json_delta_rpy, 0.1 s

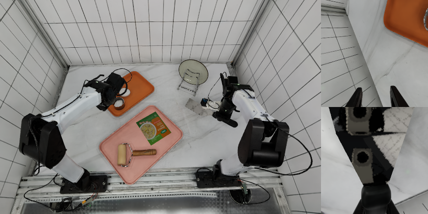R 279 -353 100, 8 -7 -99, 87 -49 10, 28. L 356 265 171, 44 57 -69, -37 -59 -72, 36. Camera -103 -25 847, 52 -3 -86, -4 -100 1

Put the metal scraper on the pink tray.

{"right": {"position": {"x": -3.7, "y": 14.0, "z": -0.3}, "rotation": {"roll": 0.0, "pitch": -0.1, "yaw": 1.4}, "grip": 0.09}}
